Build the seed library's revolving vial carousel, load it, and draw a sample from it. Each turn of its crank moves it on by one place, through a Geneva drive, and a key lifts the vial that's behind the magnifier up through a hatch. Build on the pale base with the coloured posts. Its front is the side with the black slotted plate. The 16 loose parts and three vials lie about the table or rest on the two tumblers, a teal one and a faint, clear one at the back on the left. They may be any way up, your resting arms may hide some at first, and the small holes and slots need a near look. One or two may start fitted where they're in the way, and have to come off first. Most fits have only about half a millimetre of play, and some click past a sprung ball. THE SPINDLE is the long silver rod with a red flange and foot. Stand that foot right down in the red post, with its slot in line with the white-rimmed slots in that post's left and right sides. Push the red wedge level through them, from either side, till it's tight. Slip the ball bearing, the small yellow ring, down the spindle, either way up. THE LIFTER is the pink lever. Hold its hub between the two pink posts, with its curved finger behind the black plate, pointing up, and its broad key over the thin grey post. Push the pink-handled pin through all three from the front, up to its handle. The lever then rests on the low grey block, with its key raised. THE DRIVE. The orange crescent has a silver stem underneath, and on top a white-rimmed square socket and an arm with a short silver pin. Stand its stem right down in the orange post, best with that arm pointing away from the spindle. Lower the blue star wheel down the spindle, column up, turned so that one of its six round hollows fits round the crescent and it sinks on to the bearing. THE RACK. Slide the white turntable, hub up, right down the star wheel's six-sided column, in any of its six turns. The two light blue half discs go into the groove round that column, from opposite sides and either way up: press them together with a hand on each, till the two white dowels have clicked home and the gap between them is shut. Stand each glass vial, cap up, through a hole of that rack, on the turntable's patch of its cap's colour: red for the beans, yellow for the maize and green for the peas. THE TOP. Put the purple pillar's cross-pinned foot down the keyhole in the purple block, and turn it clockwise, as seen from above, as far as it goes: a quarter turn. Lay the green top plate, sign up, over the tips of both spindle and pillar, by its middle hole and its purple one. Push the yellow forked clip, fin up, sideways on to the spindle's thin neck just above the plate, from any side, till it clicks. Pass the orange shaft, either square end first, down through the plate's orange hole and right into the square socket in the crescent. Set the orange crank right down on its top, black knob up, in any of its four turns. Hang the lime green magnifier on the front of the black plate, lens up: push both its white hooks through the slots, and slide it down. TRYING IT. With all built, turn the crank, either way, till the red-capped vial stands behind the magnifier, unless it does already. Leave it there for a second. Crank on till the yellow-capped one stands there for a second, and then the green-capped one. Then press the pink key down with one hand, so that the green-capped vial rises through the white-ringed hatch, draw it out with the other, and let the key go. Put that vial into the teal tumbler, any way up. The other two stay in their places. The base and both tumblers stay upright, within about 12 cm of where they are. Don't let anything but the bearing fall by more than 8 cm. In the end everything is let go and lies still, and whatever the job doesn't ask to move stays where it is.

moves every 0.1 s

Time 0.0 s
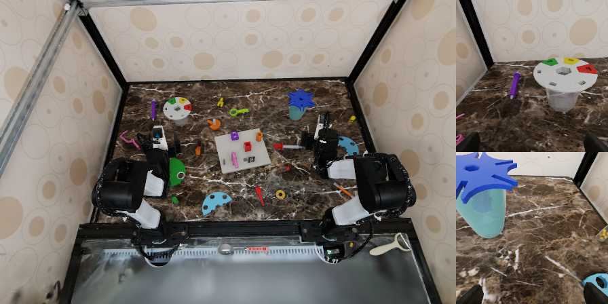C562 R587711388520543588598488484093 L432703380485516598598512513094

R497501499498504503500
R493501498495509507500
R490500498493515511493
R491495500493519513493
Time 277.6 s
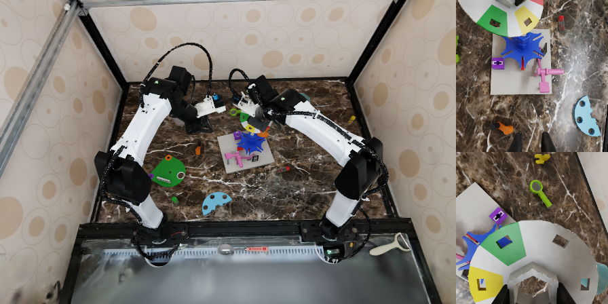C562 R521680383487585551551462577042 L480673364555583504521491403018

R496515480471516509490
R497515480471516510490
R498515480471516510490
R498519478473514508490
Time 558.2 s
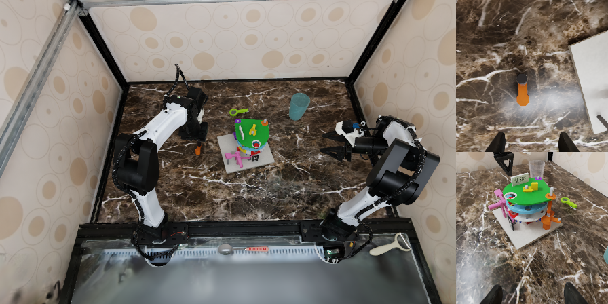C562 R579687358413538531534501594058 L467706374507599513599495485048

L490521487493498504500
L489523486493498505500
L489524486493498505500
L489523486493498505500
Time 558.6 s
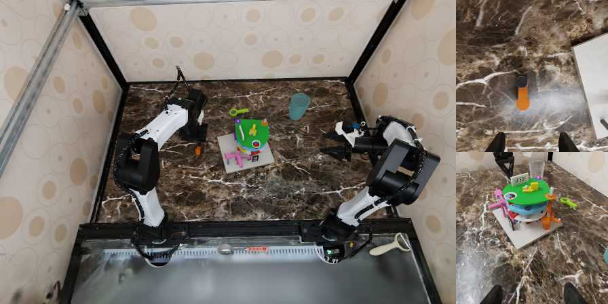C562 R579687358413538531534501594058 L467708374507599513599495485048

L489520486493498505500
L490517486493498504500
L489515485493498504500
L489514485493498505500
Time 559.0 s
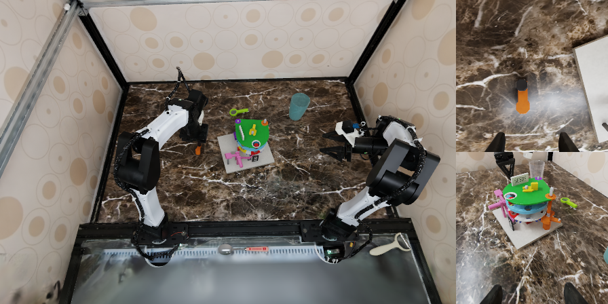C562 R579687358413538531534501594058 L467709375507599513599495486048

L489514484493498505500
L490514484493498505500
L491512486493499504500
L493508490495499503500
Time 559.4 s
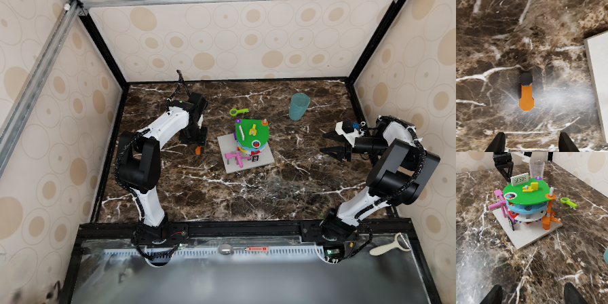C562 R579687358413538531534501594058 L465712372504599509599497487048

L495503494497499502500
L497501496
L499500498
hold
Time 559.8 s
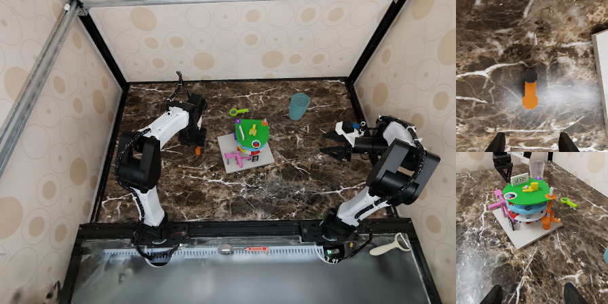C562 R579687358413538531534501594058 L465713371503600508599498488048

hold
hold
L500510500
L499520501501500500500
L499519502
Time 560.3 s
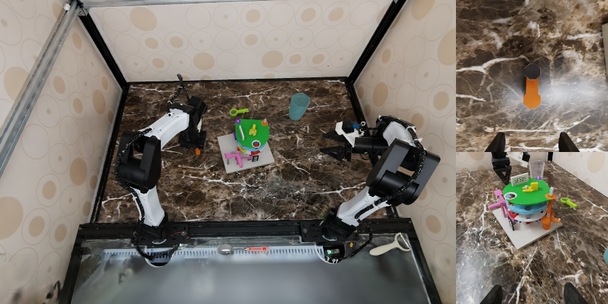C562 R579687358413538531534501594058 L464717369502600505599499488048

L501519507503500500500
L502516511505500499500
L502517510505500499500
L502513509504500499500
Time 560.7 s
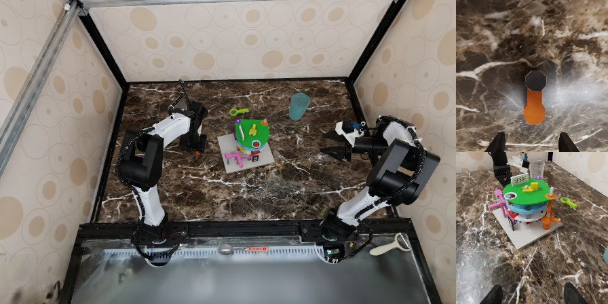C562 R579687358413538531534501594058 L463722369501600506599500488048

L503511510503500499500
L503509510503500499500
L502509509503500499500
L502508507
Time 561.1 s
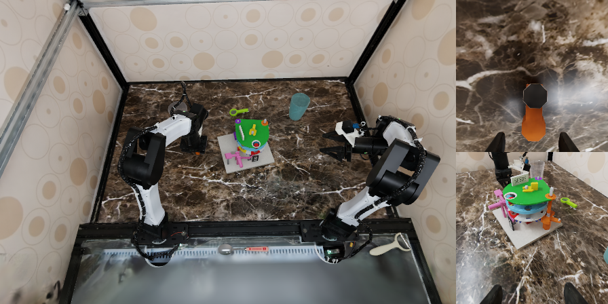C562 R579687358413538531534501594058 L464725370501600507599500488048

L502508507
L502508507
L501508506
L501505505
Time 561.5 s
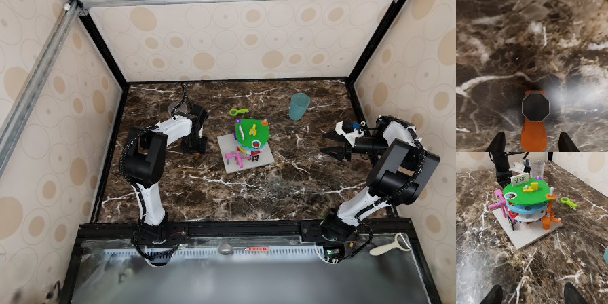C562 R579687358413538531534501594058 L464727370501600507599499488048

L501502506
L502501506
L502501506
L502501505
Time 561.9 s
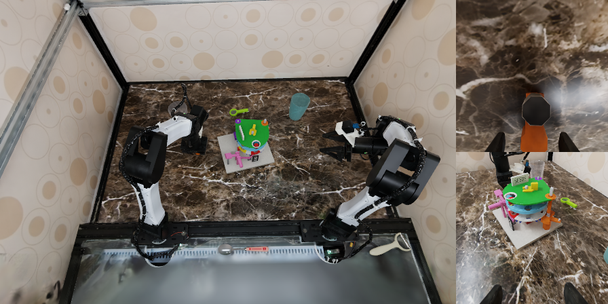C562 R579687358413538531534501594058 L464728371502600507599499488048

L501501504
L501500503
L501500502
hold
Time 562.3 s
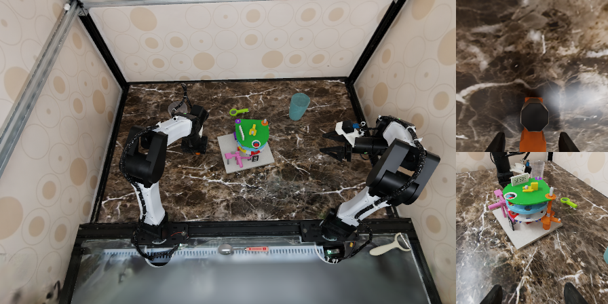C562 R579687358413538531534501594058 L464728372502600509599499488048

hold
L500499500500501500460
L500499500500501500460
L500499500500501500472
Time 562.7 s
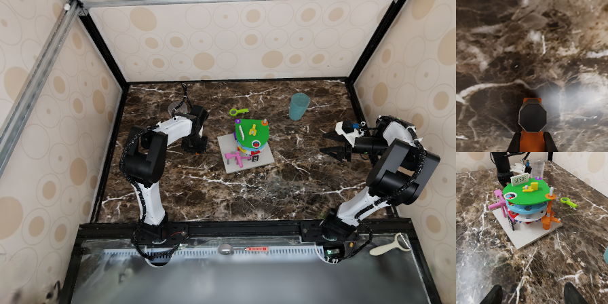C562 R579687358413538531534501594058 L464728372502600509599499488019

L500499500500500500482
L500499500500500500482
L500499500500500500482
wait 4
L500487500
L500474500
L501455502501501499490
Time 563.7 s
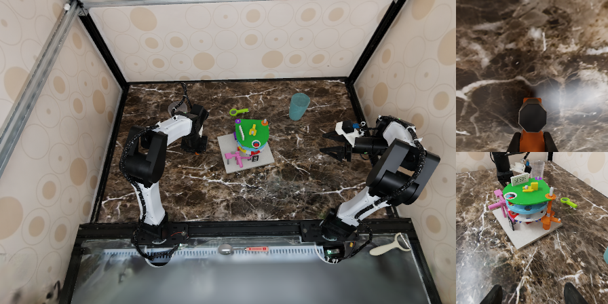C562 R579687358413538531534501594058 L464726371501600507599499488019

L503439503503502499490
L504425502504503498490
L504419498503503498490
L509421495501504499490
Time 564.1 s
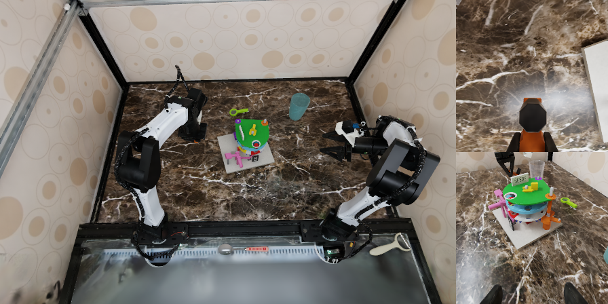C562 R579687358413538531534501594058 L465706375503599512599498487020

L513424491500504500490
L525435492501508499490
L535447492502511498490
L541469494502513498490
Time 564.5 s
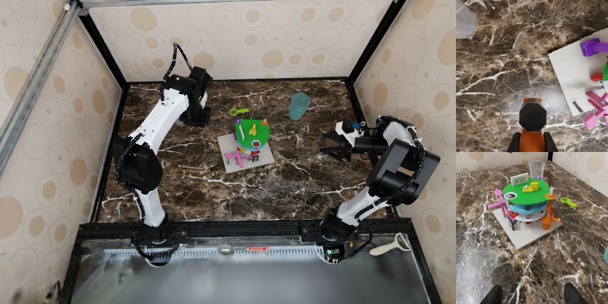C562 R579687358413538531534501594058 L473684376507598519598497479020

L543487498502513498490
L544496502503514497490
L546497506505513496490
L549495510507513495490
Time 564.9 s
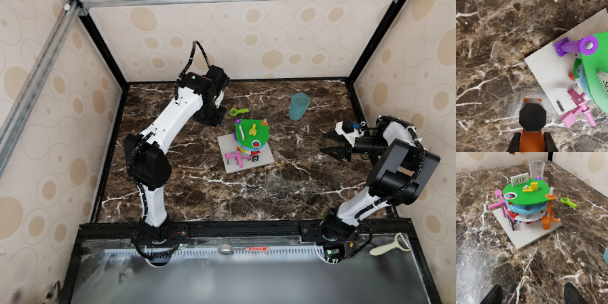C562 R579687358413538531534501594058 L484683376509598518595497468020

L552494513509513494490
L540495511507510494490
L540495512508510494490
L543494513508511493490
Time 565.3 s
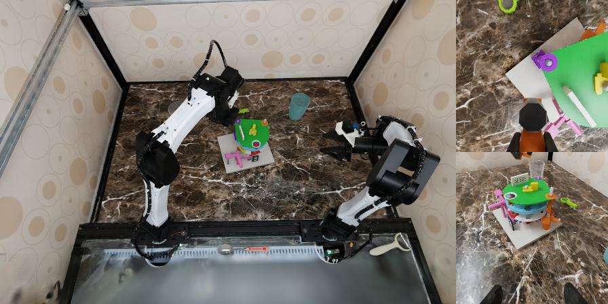C562 R579687358413538531534501594058 L496684378514597522590497457020

L552493515510512492490
L543493511508510493490
L544494510508511493490
L545492512509511493490
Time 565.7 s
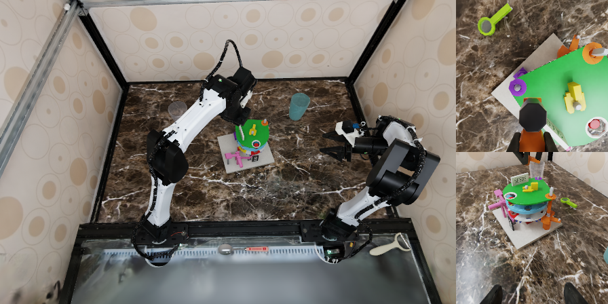C562 R579687358413538531534501594058 L507685381519595525586497448020

L553492515510513492490
L544493511508510493490
L544493509508511493490
L541492509508510493490
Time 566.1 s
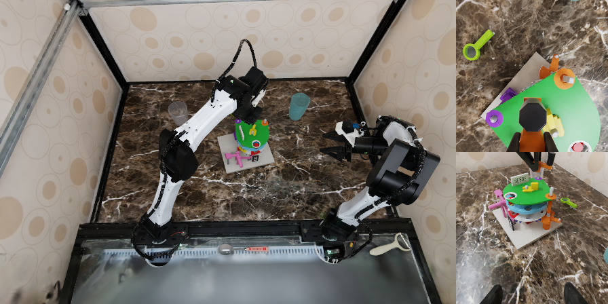C562 R579687358413538531534501594058 L518686384524593529580498441020

L543489511508510492490
L541491508508510493490
L536494506507511493490
L529496503506510494490
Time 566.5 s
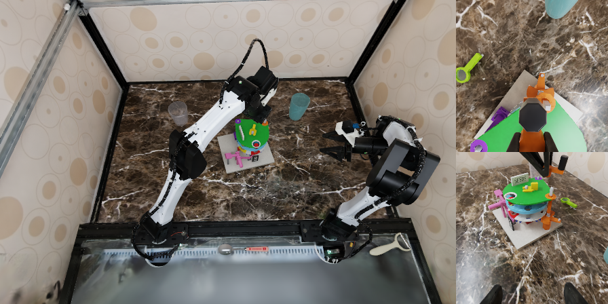C562 R579687358413538531534501594058 L526687386529591531575499434020

L527494504507510493490
L524492505507508493490
L521494504506506493490
L517500502504505495490
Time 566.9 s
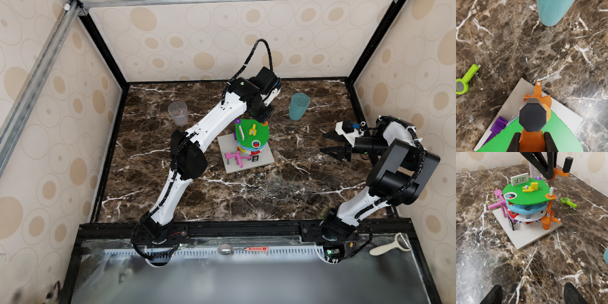C562 R579687358413538531534501594058 L529687388531589533572500431020

L514502501503504495490
L514499500503503494490
L514496501504503494490
L514488501505503493490
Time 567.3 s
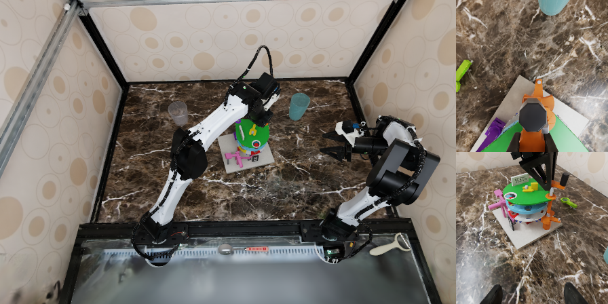C562 R579687358413538531534501594058 L529694387529591530572500430020

L514481501505503492490
L515478502506503492490
L515477502506503492490
L515477502506503492490
L515477502506503492490
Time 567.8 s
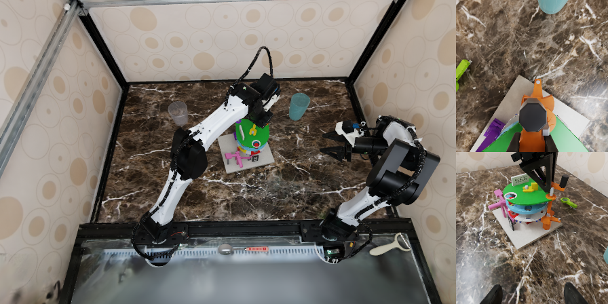C562 R579687358413538531534501594058 L529694387530591530572500430020

L514477502506502492490
L513478501505502492490
L512479502505502493490
L511485502504502494490
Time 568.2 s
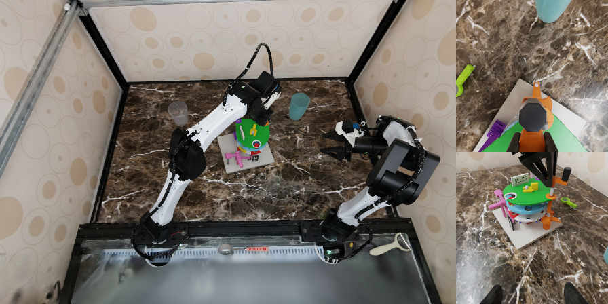C562 R579687358413538531534501594058 L530691388532589532571500430020

L511492501502502495490
L500502499
L490508500497498504490
L488509500497498505490
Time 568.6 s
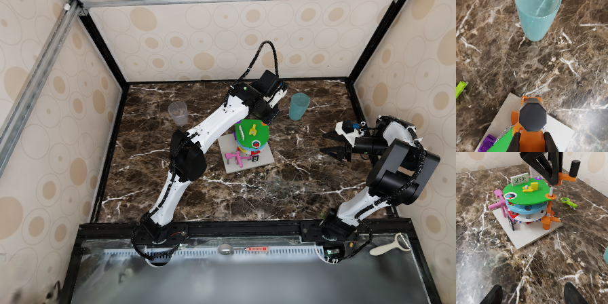C562 R579687358413538531534501594058 L536687387541585535568497427020

L488509500498498505490
L489508500498498504490
L491507500498498504490
L493506500498499503490
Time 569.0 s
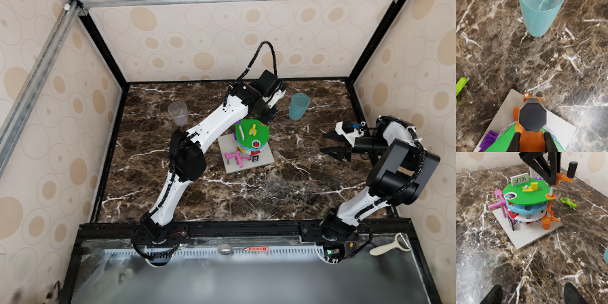C562 R579687358413538531534501594058 L534688387539586533569497428020

L496505500
L499504500
L501502501
L501502501
L501502501
L501502501
L501502501
L501503501
L501504501
L500505502500499501490
L500506502
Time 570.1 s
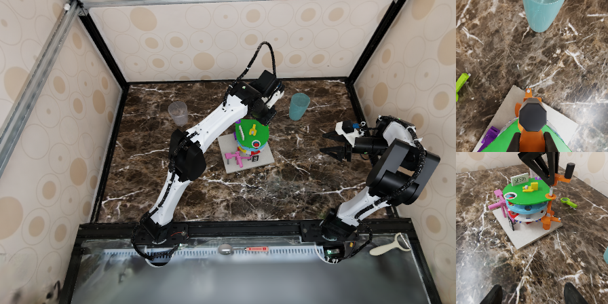C562 R579687358413538531534501594058 L533688387537587533569498428020

L499507502
L499507502
L500508502
L500507501
L500507501
L500507501
L500507501
